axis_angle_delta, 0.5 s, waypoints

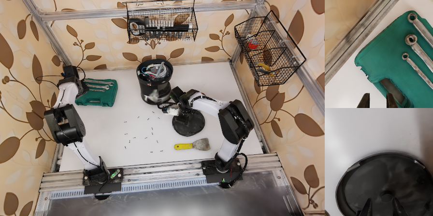R 263 -127 60, 7 7 -100, 94 -33 5, 24. L 448 442 142, 44 31 -84, 62 -78 3, 19. Camera -190 -1 956, 52 -2 -86, -8 -100 -2

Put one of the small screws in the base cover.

right position: 3.7 8.7 -1.0; rotation: 0.37 -0.16 -0.91 13.0; gripper: 2.4
left position: -2.2 2.8 3.0; rotation: 0.23 -0.34 -0.91 30.0; gripper: 1.9
